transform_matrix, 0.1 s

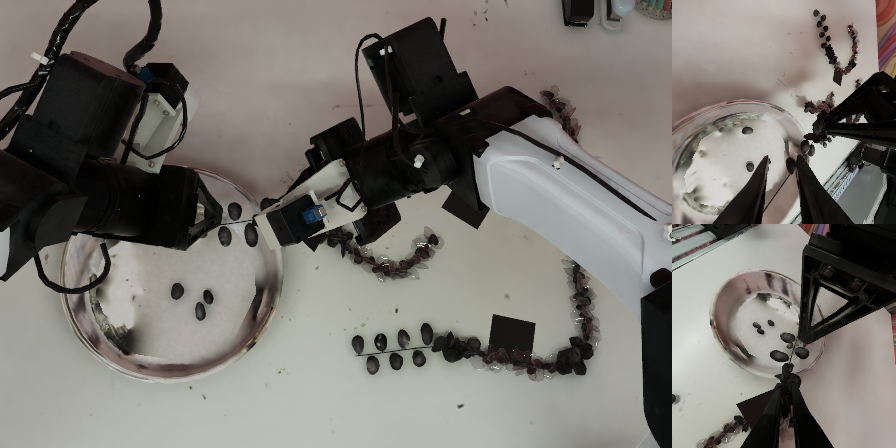R 295 -19 99, -6 73 -68, 82 42 39, 10. L 290 60 106, 20 -56 -81, -31 -82 49, 27. Camera 1 2 853, 34 -8 -94, -4 -100 7
right matrix: -0.571 0.819 -0.058 0.295 0.531 0.422 0.734 -0.019 0.626 0.389 -0.676 0.099; gripper: 0.010
left matrix: 0.931 -0.307 0.199 0.290 -0.150 -0.816 -0.558 0.060 0.333 0.489 -0.806 0.106; gripper: 0.027

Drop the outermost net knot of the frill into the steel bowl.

right matrix: -0.572 0.819 -0.057 0.295 0.531 0.422 0.734 -0.019 0.625 0.390 -0.676 0.099; gripper: 0.000
left matrix: 0.924 -0.327 0.200 0.292 -0.158 -0.800 -0.579 0.055 0.349 0.503 -0.790 0.113; gripper: 0.028
